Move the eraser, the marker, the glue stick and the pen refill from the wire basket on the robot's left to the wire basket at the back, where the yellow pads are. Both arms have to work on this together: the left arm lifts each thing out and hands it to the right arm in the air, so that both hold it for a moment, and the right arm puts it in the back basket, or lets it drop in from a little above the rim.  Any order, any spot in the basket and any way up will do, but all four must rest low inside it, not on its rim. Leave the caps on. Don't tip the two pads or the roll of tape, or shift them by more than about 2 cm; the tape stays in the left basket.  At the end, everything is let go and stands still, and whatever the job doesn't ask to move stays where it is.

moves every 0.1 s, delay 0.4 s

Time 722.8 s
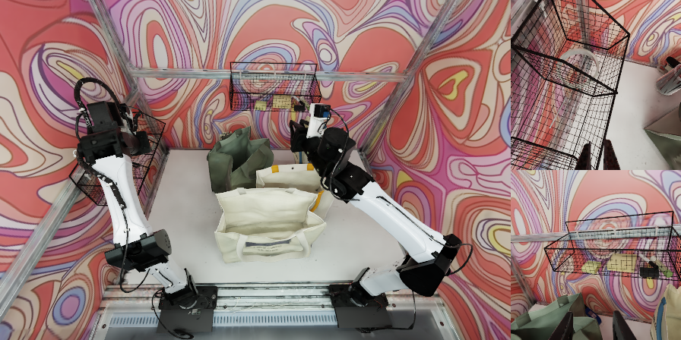C552 R536607385469498595594516531035 L409627378479568570596501528009

hold
hold
hold
hold
hold
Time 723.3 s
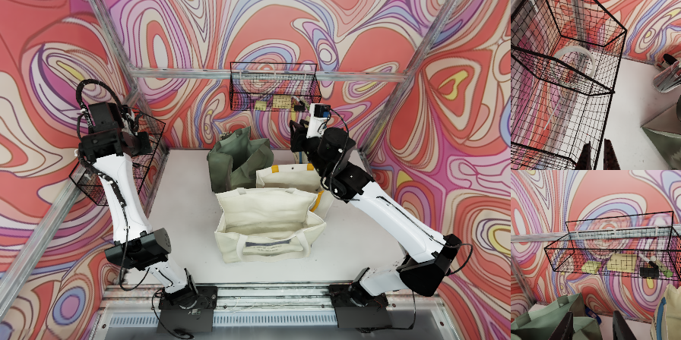C552 R536607385469498595594516531035 L409628379481569570596499527009

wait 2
L494501504500492498500
L489503508499484496500
L485504511500477495500
L483503510501473495500
L485502506502471495500
L484499504503470496500
L483500502504469496500
L483502501504468496500
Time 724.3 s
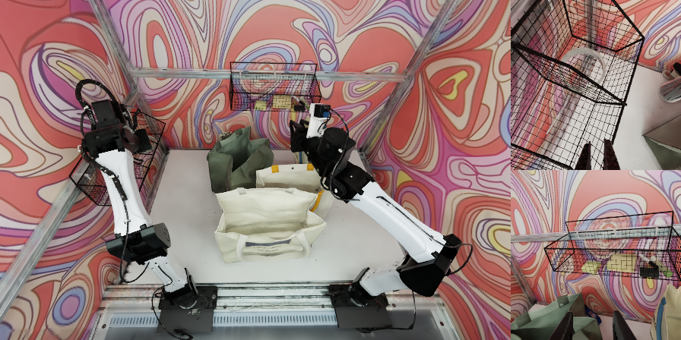C552 R536607385469498595594516531035 L405631383473571565591496541009

L483504499504467497500
L483504498505467498500
L483506496505467500500
L482505494506467501500
L482504493506467502500
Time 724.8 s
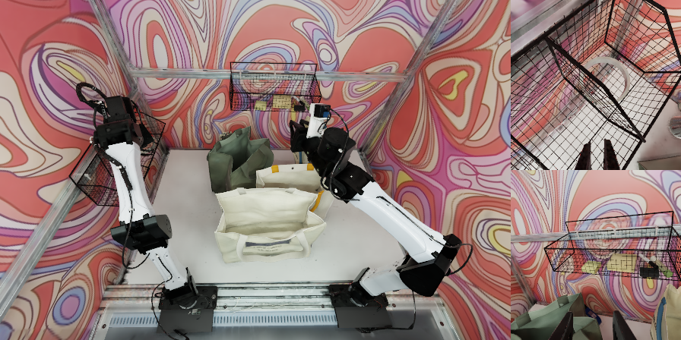C552 R536607385469498595594516531035 L399633387456570555571490569009

L482504492507467503500
L483506490507468505495
L484508487506468506495
L485509486506469508500
L485511488505470508500
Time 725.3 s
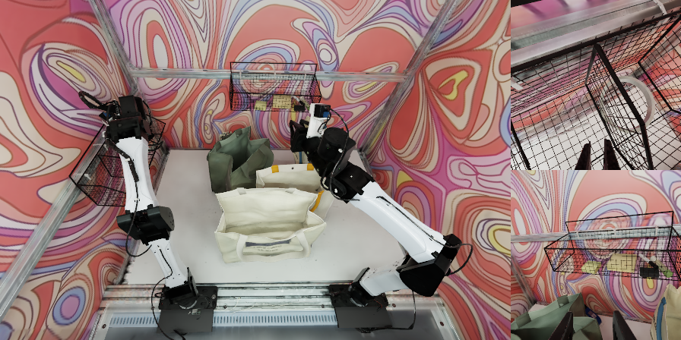C552 R536607385469498595594516531035 L392637389438568540542485590009

L490518489498479506500
L494523491493487503500
L497524489489493501500
L498525487487495500500
L498519488488496501500
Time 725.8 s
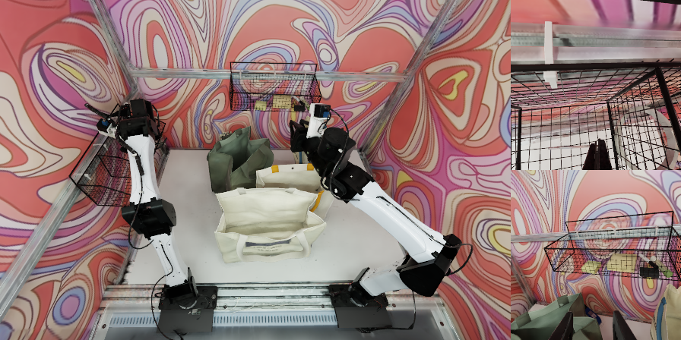C552 R536607385469498595594516531035 L386643387424562522512480597000

L499516491491498501500
L499512492493498501500
L498515494494500499500
L497517496495501498500
L496513497498501497500
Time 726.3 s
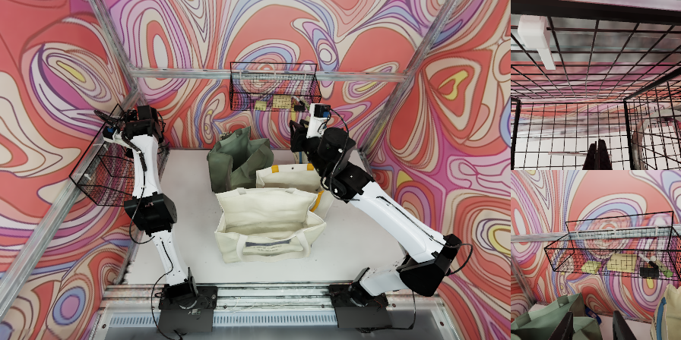C552 R536607385469498595594516531035 L386650387425564514508487599000

L497506498501501497500
L500497499503502498500
L501499498
L502502497
L503504497
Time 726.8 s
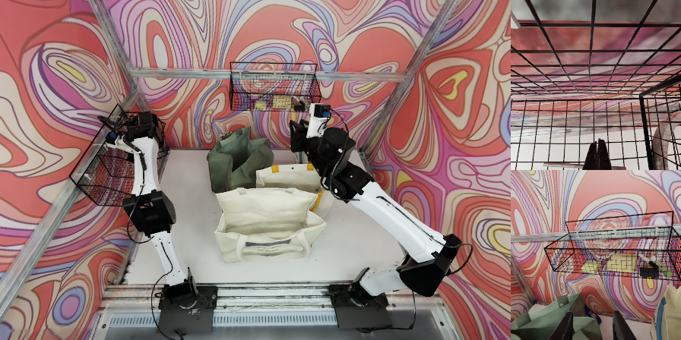C552 R536607385469498595594516531035 L384658386427567511507492599000

L503507496
L503507496498501497500
L504507495497501497500
L504507495496500497500
L504507495496500497500
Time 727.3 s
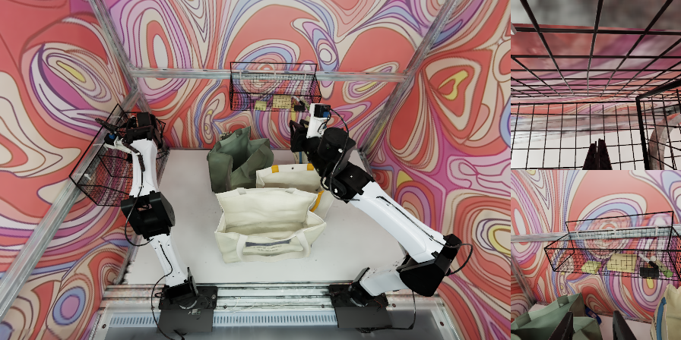C552 R536607385469498595594516531035 L384658387427566515508487599000

L504507495496501497500
L504506495496501497500
L504506495496500497500
L503506494496500498500
L503506495496500498500
L502506496497500499500
L502505497
L502505497
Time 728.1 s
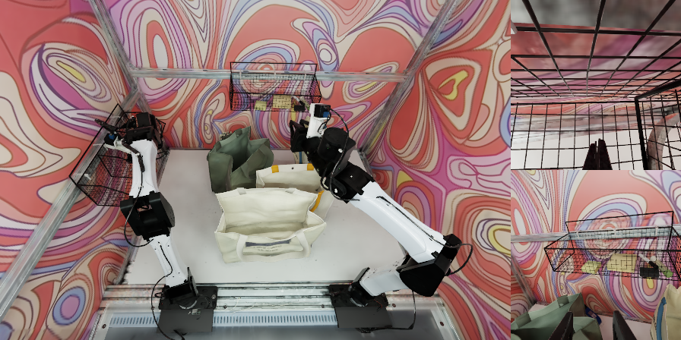C552 R536607385469498595594516531035 L384658387427567515509487599000

L502505497
L502505497
L502505497497500499500
L502505497497500499500
L501505497497500499500
L501505497497500499500
L501505497497500499500
L502505497497501499500
L503506497497501498500
L504508497498501497500
L506508497498501494500
L508509497498501492500
L510509498498502490500
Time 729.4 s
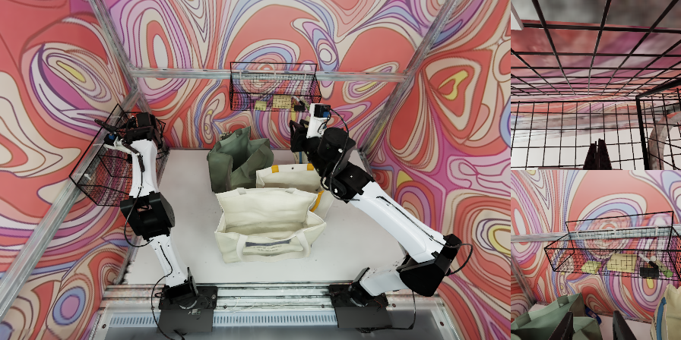C552 R536607385469498595594516531035 L384658387427567515508487599000

L511509499498502489500
L510508502499503488500
L510508504500503488500
L510508505501503487500
L511508505501503487500
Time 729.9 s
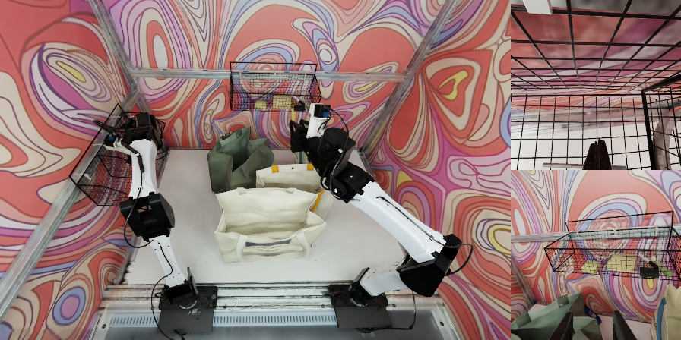C552 R536607385469498595594516531035 L386658385431571514508488599000

L512508505502503487500
L513508505502503487500
L513508506502504486500
L514508505502504486500
L513508505503504486500
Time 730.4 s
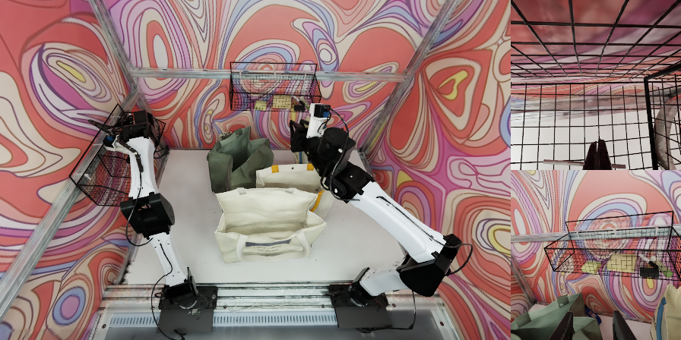C552 R536607385469498595594516531035 L388658385438577516509487599000

L514508505503504486500
L514507504503504486500
L513507504503503486500
L509507502501502489500
L505506500500501493500
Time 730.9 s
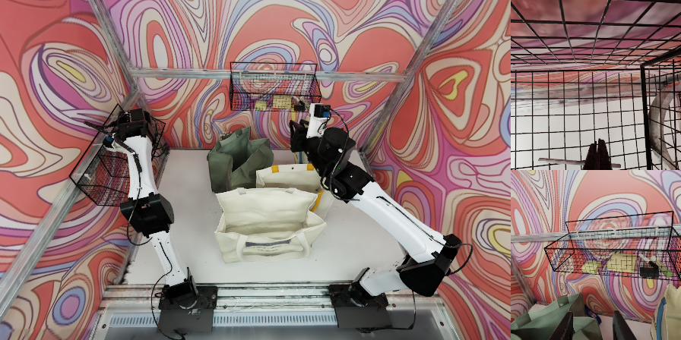C552 R536607385469498595594516531035 L391658386447582520510483598000

L499502499499500498500
L495498498498499502500
L495495499499499505500
L494492500499499508500
L494492501500500507500
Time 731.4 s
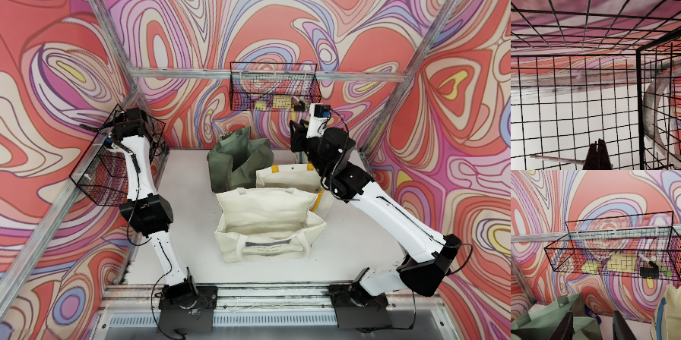C552 R536607385469498595594516531035 L393658386454586524511479597000

L493492500500499507500
L493492500501499506500
L493492500501499506500
L493492500501499505500
L493492500501499505500
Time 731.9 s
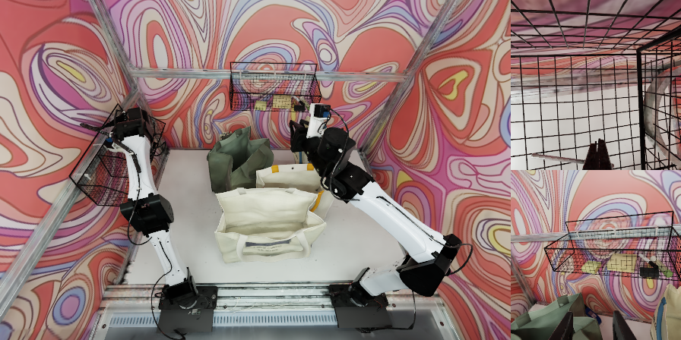C552 R536607385469498595594516531035 L393658386453585522511480597000

L493492501501499505500
L494492501501499505500
L494492501501500505500
L495492501502500504500
L496493502502500503500
L497493502502500502500
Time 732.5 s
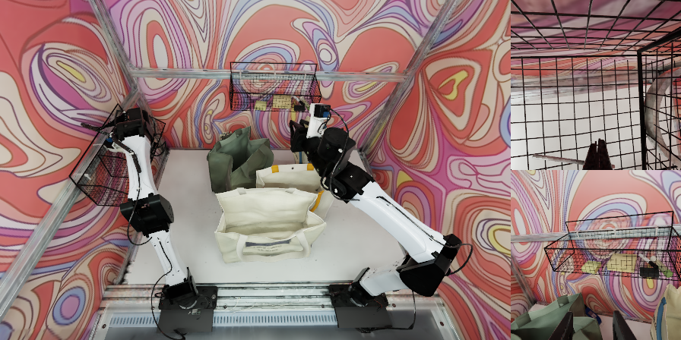C552 R536607385469498595594516531035 L393658386452585522511481598000

L497493502502500502500
L498494502503500502500
L498494501
L499494501
L500494502503500500500
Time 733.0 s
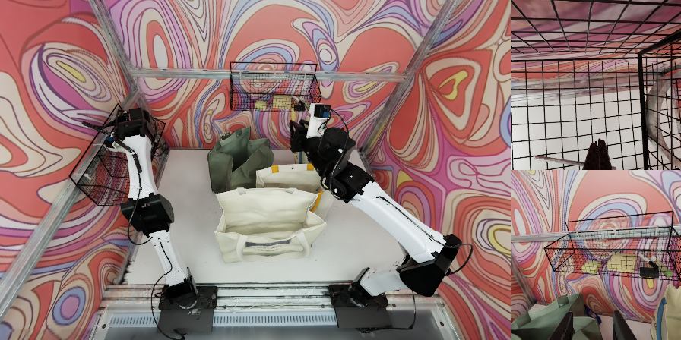C552 R536607385469498595594516531035 L393658386450584520511483598000

L501494502503500500500
L501494502503500500500
L501494502503500500500
L501494502503500500500
L500494502503500500500
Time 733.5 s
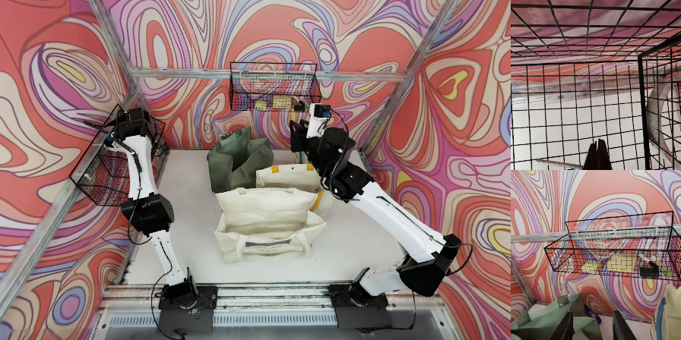C552 R536607385469498595594516531035 L392658386449584520512484598000

L500495502503500500500
L501495502503500500500
L501496501
L501498501
hold
L501503500
L501503500
L501503500
L501503500
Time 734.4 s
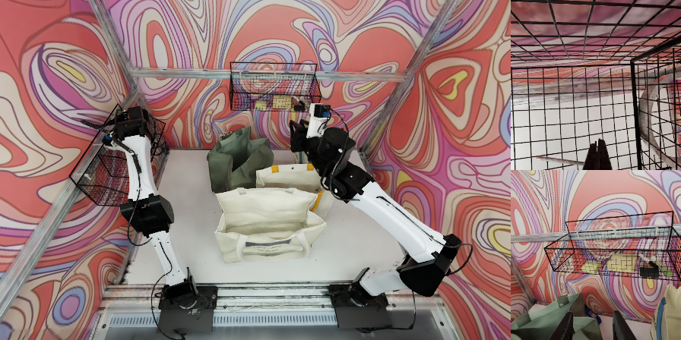C552 R536607385469498595594516531035 L392656386448582523512481597000

L501503500
L500503500
L500503500
L500503499
L499497499500498502500
L499492498501496504500
L499485499502496507500
L497481498502496509500
L497479498500497511500
L497480500499498512500
L500480502496501514500
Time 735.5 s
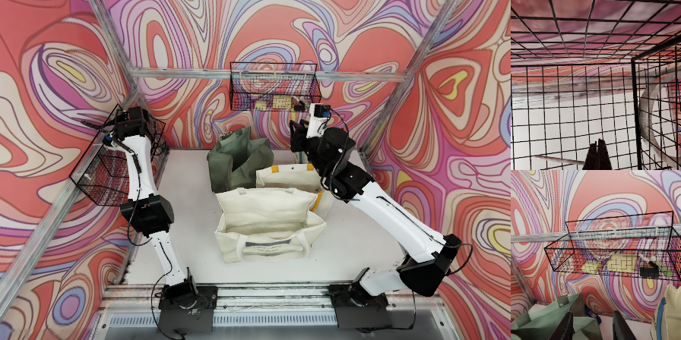C552 R536607385469498595594516531035 L392655386448582523511480597000

L502487504492503515500
L509494506488508514500
L515498505486513513500
L515497503488516510507
L512493501491519508507
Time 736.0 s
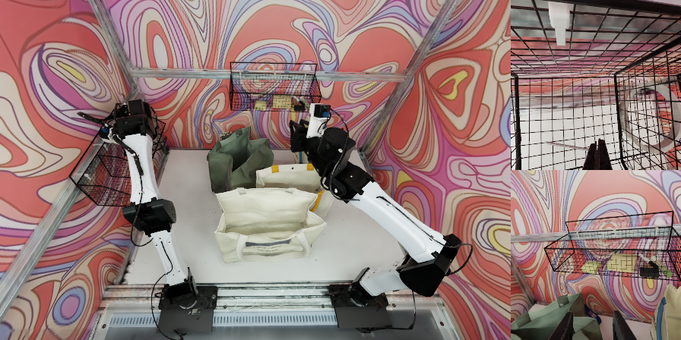C552 R536607385469498595594516531035 L393644386438573527514477596000

L508479498498521507508
L508472498502523506505
L509472500503526506505
L507475502503527506500
L506481504502527505500
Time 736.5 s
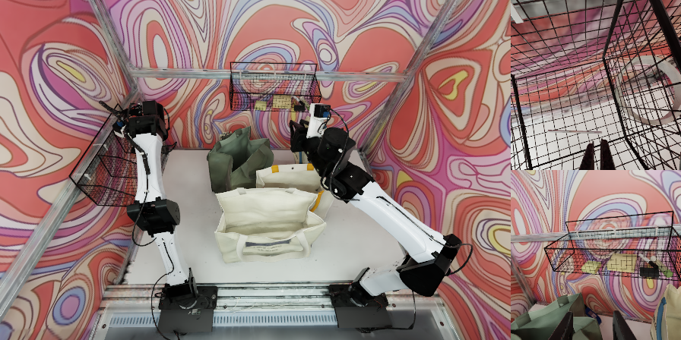C552 R536607385469498595594516531035 L399645386437573527534495594005

L506482505502528505500
L508483506501529504500
L510483505501529504500
L511483505501529504500
L512485504501530504500
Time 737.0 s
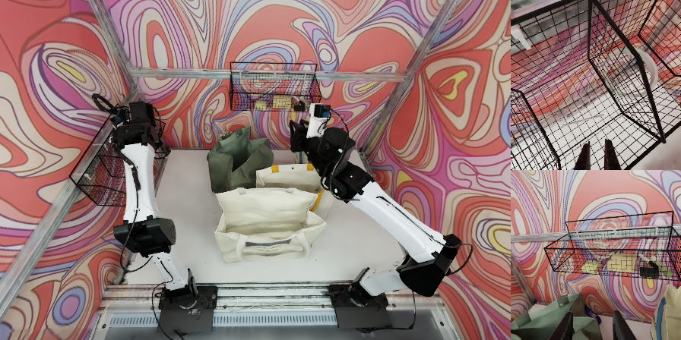C552 R536607385469498595594516531035 L403637381446570546561495579010

L512486503501530504500
L513487503501531503500
L513487503500530503500
L515487503500530503500
L512488504501522502500
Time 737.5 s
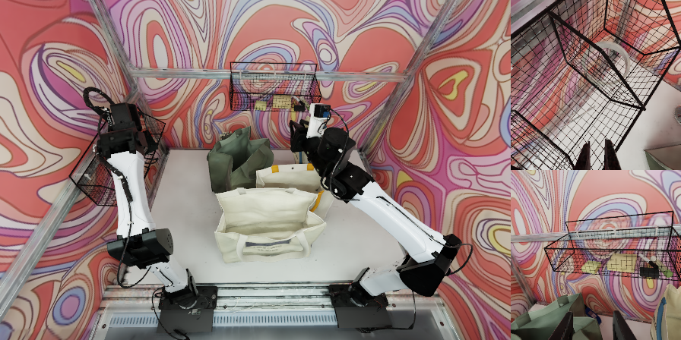C552 R536607385469498595594516531035 L405632379462570560583497556010

L509497507500515501500
L505504509499509500500
L502505510500506500500
L499503510500504500500
L498503510
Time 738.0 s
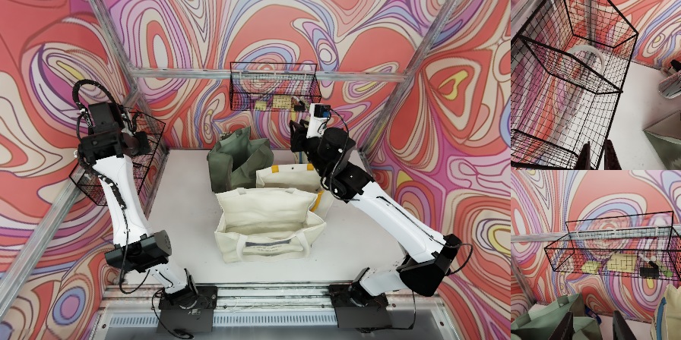C552 R536607385469498595594516531035 L409627377477569569595499532010

L497502509
L498500506
L499495503
L499493502503500501500
L499495501
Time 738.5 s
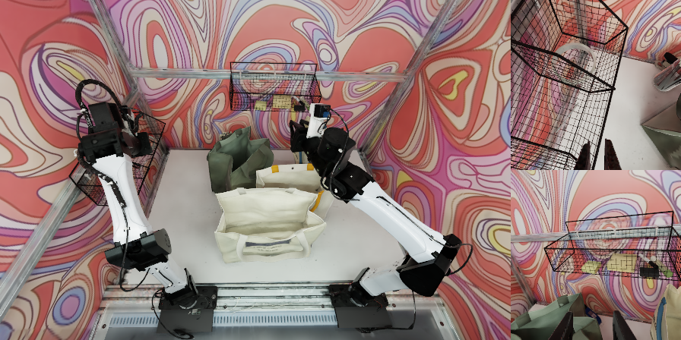C552 R536607385469498595594516531035 L409629378481571568596499527010

L499498501
hold
hold
hold
hold
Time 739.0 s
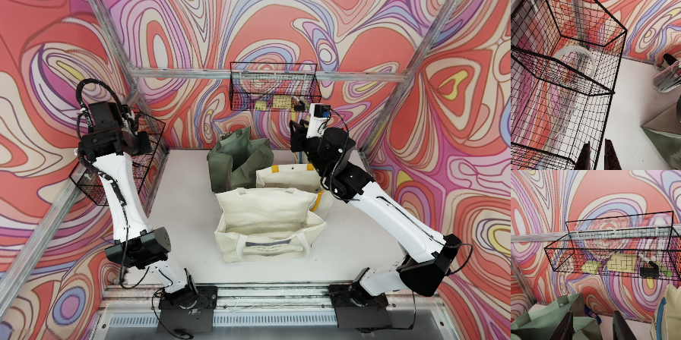C552 R536607385469498595594516531035 L409628379481570569596499527010

L498507504496503504500
L496512508492507508500
L492519513487512512500
L490525516483514515500
L490532513479515516500
L491535508477515517500
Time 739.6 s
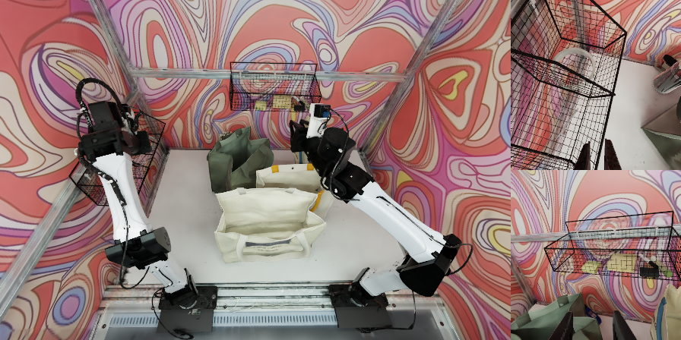C552 R536607385469498595594516531035 L409628380481569570597502524010

L493539506476516515500
L495543506476517512500
L498534501481513508500
L498535498483511504500
L498531495485509501500
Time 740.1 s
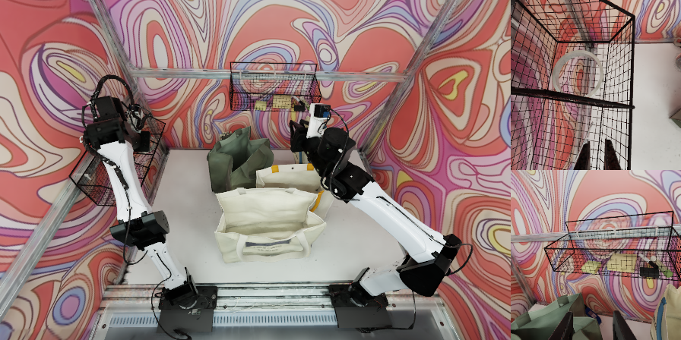C552 R536607385469498595594516531035 L403637388479577560597522506010

L498524497489507500500
L496527498489506498500
L496527495490505497500
L496522494491504497500
L498519495493504497500
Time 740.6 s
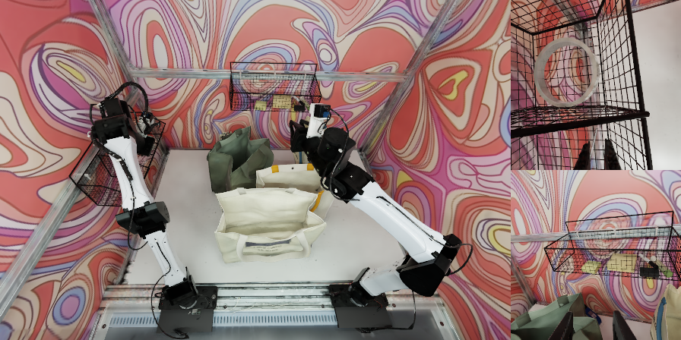C552 R536607385469498595594516531035 L401646391481584550595529488010

L501510497496503497500
L500512496495503497500
L499512496495502497500
L498515495494501497500
L499518494493501496500
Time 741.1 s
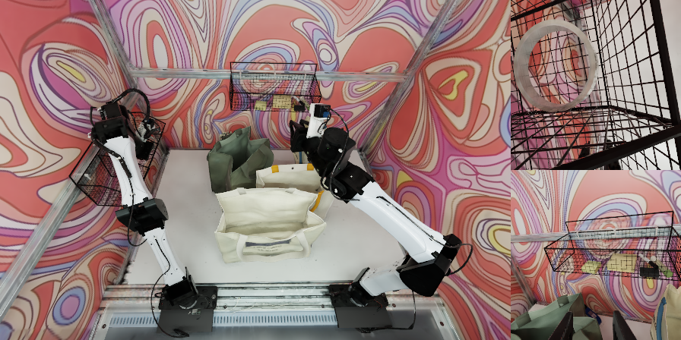C552 R536607385469498595594516531035 L398652390484588544595526482010

L500516494494501496500
L502515495494501496500
L503511496495501497500
L504507497497501498500
L504507497497501498500
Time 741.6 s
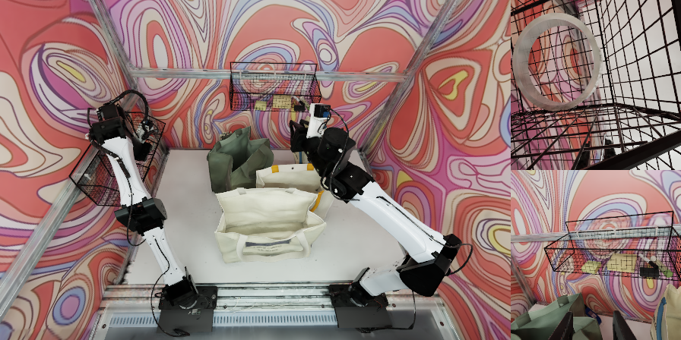C552 R536607385469498595594516531035 L397654389485589543595525481010

L504508497497500498500
L503501498
L503498498
L503495499
L503495498
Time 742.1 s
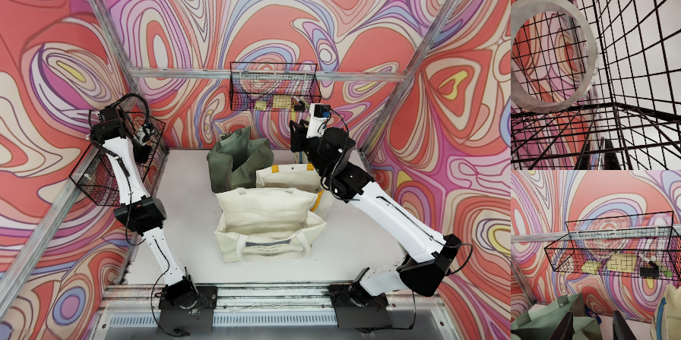C552 R536607385469498595594516531035 L397657389487591540595522480010

L502495499
L501496499
L500498500
hold
hold
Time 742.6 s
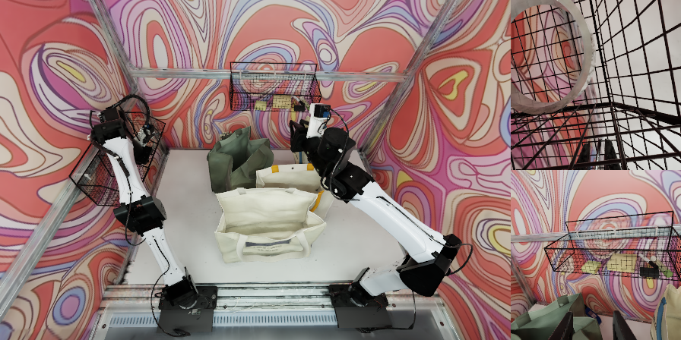C552 R536607385469498595594516531035 L397657388487591539595522479010

hold
hold
L500501500499500499500
L501502499
L500505499498500499500
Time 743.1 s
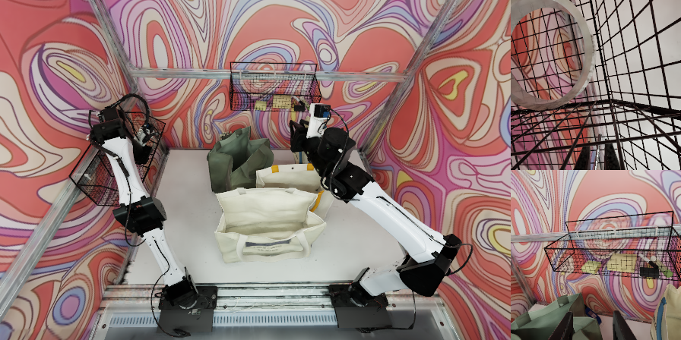C552 R536607385469498595594516531035 L397657388487591540595523480010

L500514499495500498500
L500514500495500498500
L500515500495500498500
L500515500495500498500
L499514501496500498500
L499513501496500498500
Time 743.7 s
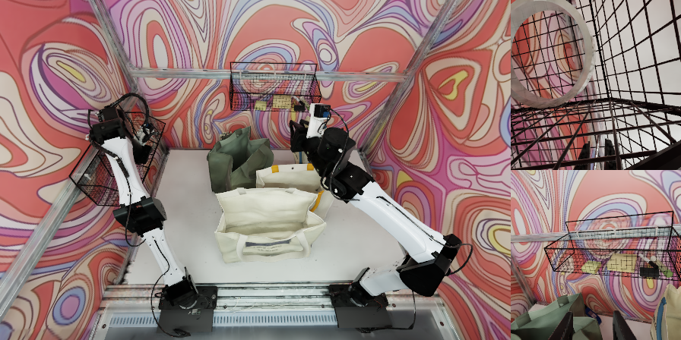C552 R536607385469498595594516531035 L397656388487591540595523480010

L499513501496500498500
L499512501496500498500
L499512501496500498500
L499511502497500498500
L500509501
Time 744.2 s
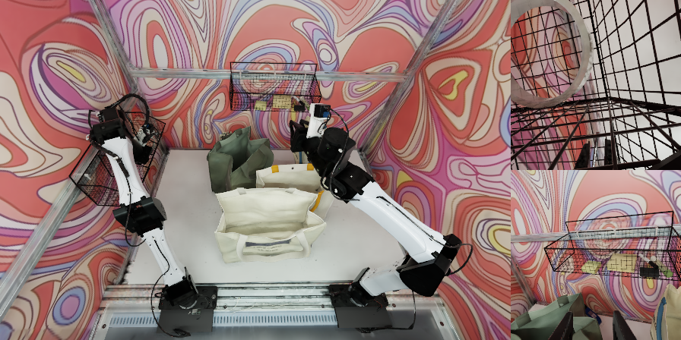C552 R536607385469498595594516531035 L397657388488591539595522479010

L500505500
L500505500
L500504500
L500504500
L500504499
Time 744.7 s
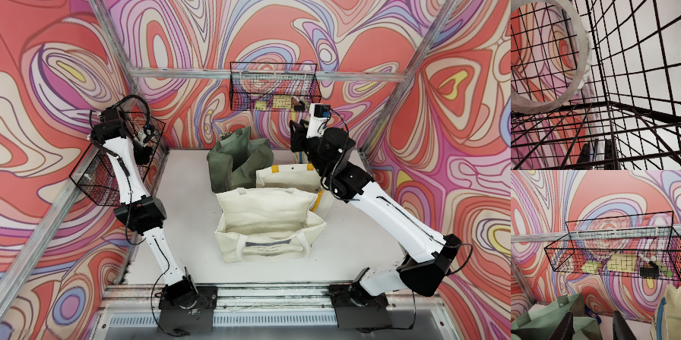C552 R536607385469498595594516531035 L397658388489592538596520479010

L500504500
L500504500
L500504500
L500504500
L500504500
L500504499499500500495
L500504499499500500495
L499504500499500501495
L497503500
L496503500
L496503500
L496503500498499502509
L496503500
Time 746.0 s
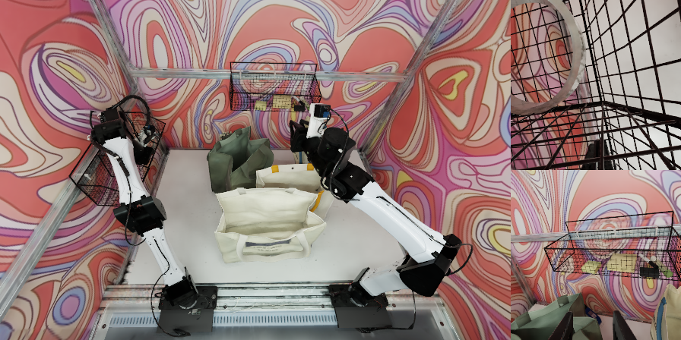C552 R536607385469498595594516531035 L398658388491592538596519478002

L496503500
L497498500
L497494500
L500488499503499503500
L500488498503499502500
L500488497503499502500
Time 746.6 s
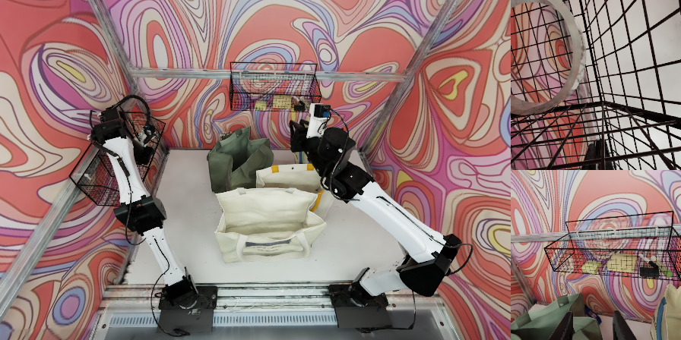C552 R536607385469498595594516531035 L398658388491592538596519478002

L500488497502499502500
L500488497502499502500
L500488497502499502500
L500488497503499502500
L500488498503500502500
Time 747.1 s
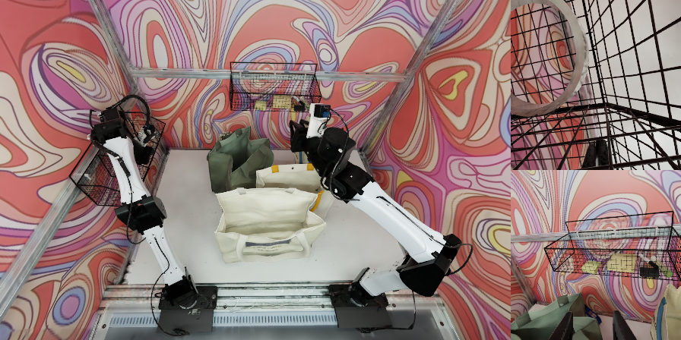C552 R536607385469498595594516531035 L398658388490592538596519479002

L501489498503500502500
L501489498503500502500
L501491499
L501491499
L501491499
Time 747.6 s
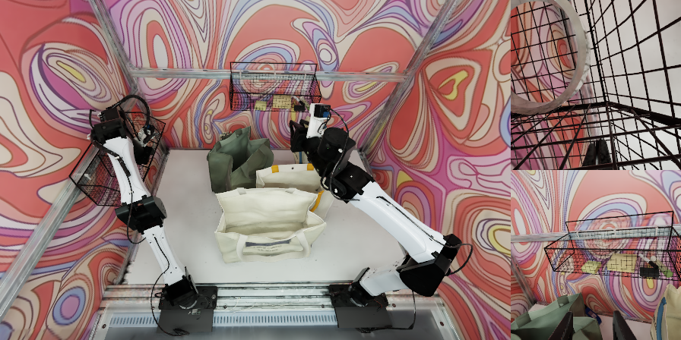C552 R536607385469498595594516531035 L397658388488592537596520479002

L502491499
L501493499
L501497501
L500501502
L500503503
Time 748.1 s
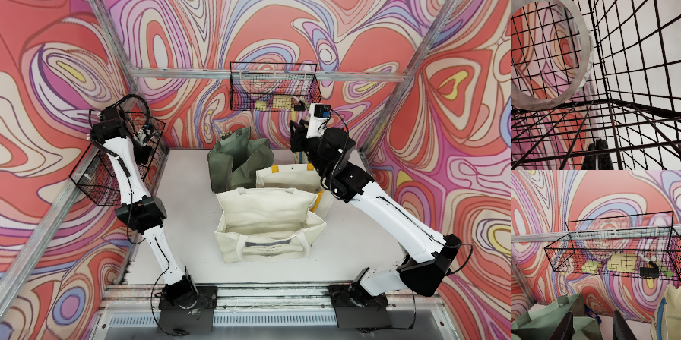C552 R536607385469498595594516531035 L397657388488592538596521480002

L500502503
L500500502
L500498502
L500498502
L500498501
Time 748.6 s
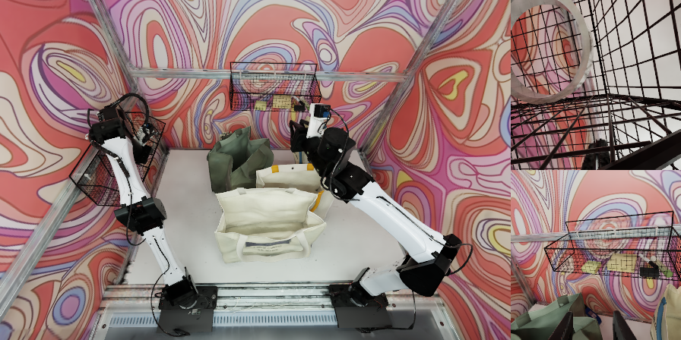C552 R536607385469498595594516531035 L397656387487591538596522480002

hold
L501504500
L501505500
L501505500
L504498502501499499500
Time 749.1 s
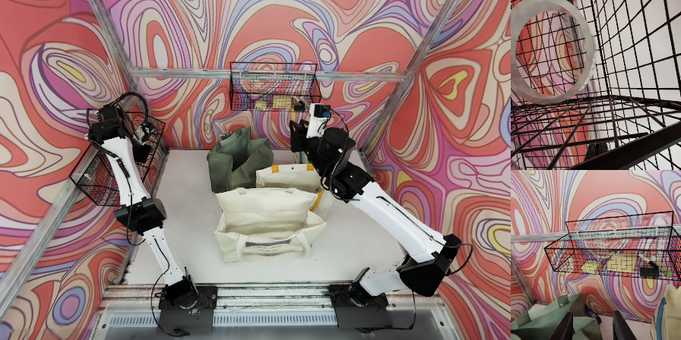C552 R536607385469498595594516531035 L397654388486590541595523480002

L506492504504498500500
L514480505508498499500
L521468504513499499500
L527457501516499496500
L531450497519500494500
L532452498518500491500
L532460499516500488500
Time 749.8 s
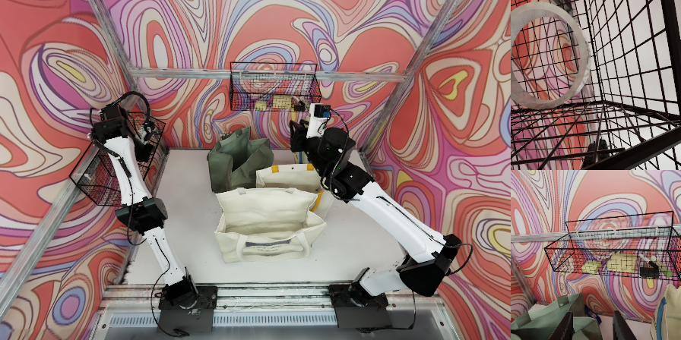C552 R536607385469498595594516531035 L400654389487590542596522482002

L534468501513499485500
L536473499510498483500
R493501497500499502500 L539473498510497481500
R486503494500499503500 L541473496509496480500
R474506489499498506500 L544476494507495477500
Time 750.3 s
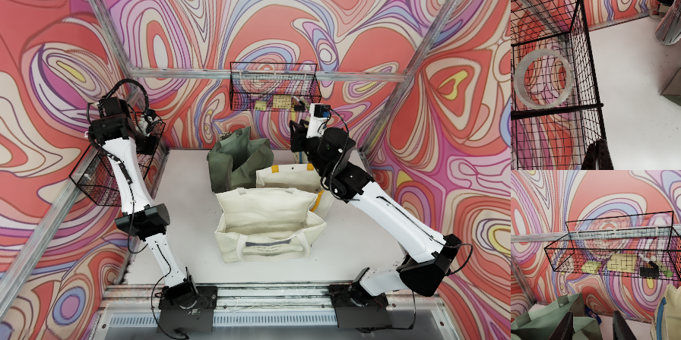C552 R536607385469498595594516531035 L412640389496582558598515486002

R467509487499499508500 L546475496507494476500
R473512492498500506500 L535480498506495481500
R474515494497501506500 L535480498505495481500
R475514494497502507500 L537479498504494480500
R476511494498502507500 L535480498504495482500
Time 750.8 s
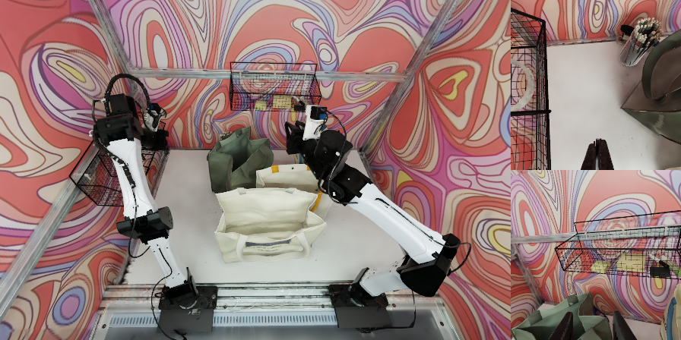C552 R529606380465496594591520535035 L428633388512577563599492491002

R474512492498501507500 L538479496503495481500
R474512493498502507500 L538477495503494480500
R476511493499502507500 L536478495502494481500
R474511492499501507500 L539477495502495481500
R474510492499501508500 L539477495501494480500
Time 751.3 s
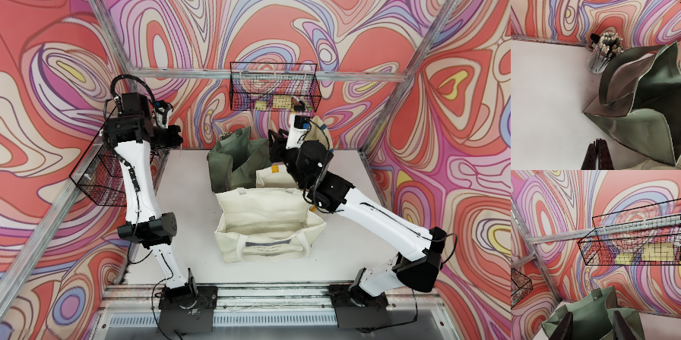C552 R517610375462496593589527537035 L442630387525573564595470496002

R475509492499501508500 L538479495501495481500
R472509491498501508500 L539478496500494480500
R473508491498501508500 L537477497501494481500
R475504492499501508500 L534477499502494483500
R486498495500502507500 L522481500502495488500
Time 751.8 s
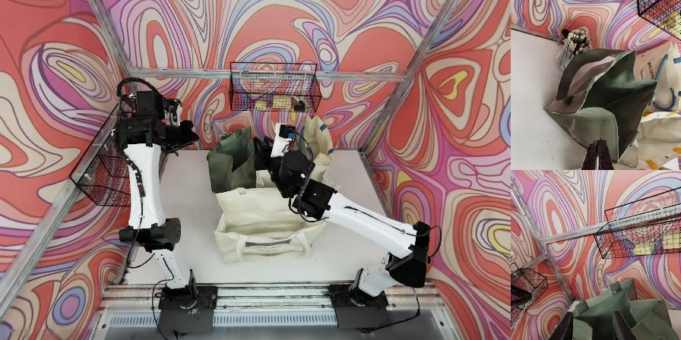C552 R505613370461495592586534539035 L458625384537567564586449503002

R489496496500502507500 L516482501503495490500
R489496496500502507500 L514483501503496491500
R486497495500502507500 L515483501504496492500
R485501496500501505500 L513484500504497493500
R488501498500501504500 L509485501504497495500
